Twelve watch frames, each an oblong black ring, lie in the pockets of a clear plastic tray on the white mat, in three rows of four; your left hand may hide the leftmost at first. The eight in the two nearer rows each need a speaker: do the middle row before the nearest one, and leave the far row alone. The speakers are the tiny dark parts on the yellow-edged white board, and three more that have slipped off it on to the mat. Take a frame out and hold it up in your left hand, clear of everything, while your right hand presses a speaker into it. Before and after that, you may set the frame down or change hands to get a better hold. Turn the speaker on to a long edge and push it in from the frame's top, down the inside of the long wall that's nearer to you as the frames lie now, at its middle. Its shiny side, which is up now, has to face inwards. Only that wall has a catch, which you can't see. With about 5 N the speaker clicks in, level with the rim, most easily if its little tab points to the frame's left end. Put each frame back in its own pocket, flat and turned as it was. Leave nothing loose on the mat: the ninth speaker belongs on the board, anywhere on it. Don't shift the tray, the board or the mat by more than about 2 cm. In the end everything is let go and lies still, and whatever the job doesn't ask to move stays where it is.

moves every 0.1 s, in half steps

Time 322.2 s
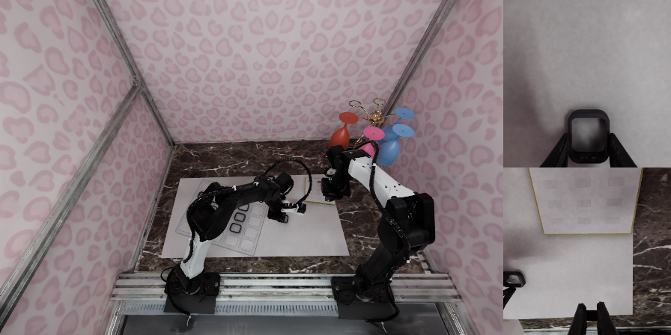C553 R570694354492600496598507483012 L526717345531594489479496402037

L506500501
L505498503
L503496504
hold
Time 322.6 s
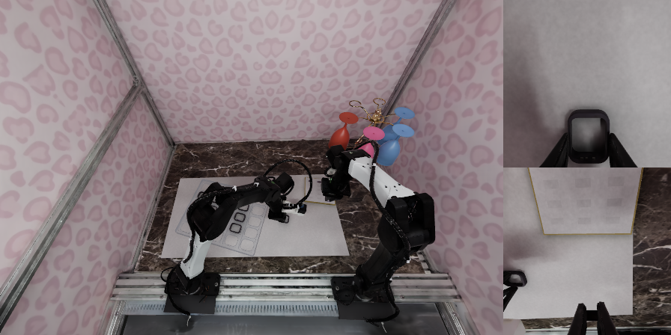C553 R570694354492600496598507483012 L527717346532594490478497402037

hold
hold
L500498500500500500514
L500498500500500500510
L500498500500500500505
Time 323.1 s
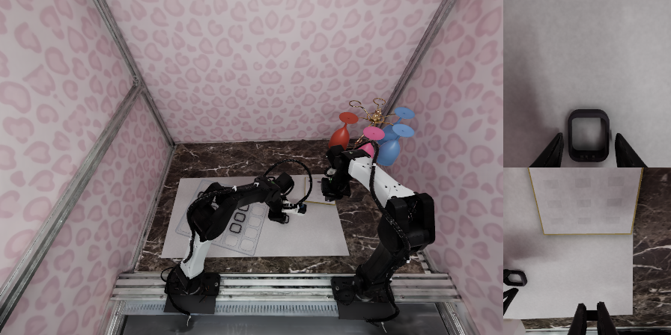C553 R570694354492600496598507483012 L527717346532594490478497402048

hold
hold
hold
hold
